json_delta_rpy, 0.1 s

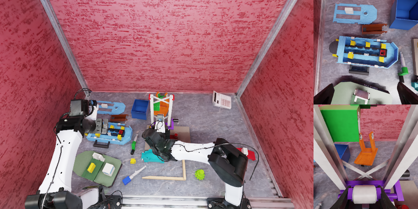R 358 22 156, 94 -5 -34, -4 -100 2, 40. L 298 334 229, 53 0 -85, 1 -100 0, 97. Camera -122 37 898, 65 1 -76, 2 -100 1

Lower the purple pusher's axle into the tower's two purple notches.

{"right": {"position": {"x": 0.0, "y": -0.3, "z": -0.4}, "rotation": {"roll": 0.1, "pitch": -0.3, "yaw": -0.1}, "grip": 0.00}}
